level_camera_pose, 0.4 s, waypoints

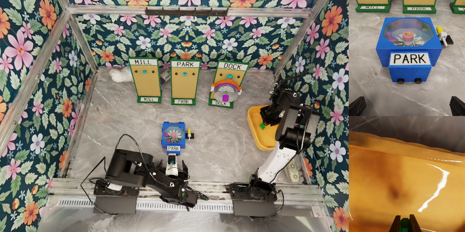R 472 939 511, 5 100 0, 32 -2 -95, 11. L -11 925 299, 3 41 91, 100 1 -3, 92. Camera 990, 0 86 51, 100 0 0
R618735378505600500532498405011 L497731325503541591600501497092

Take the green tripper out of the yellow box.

R617722378506600504537502407004
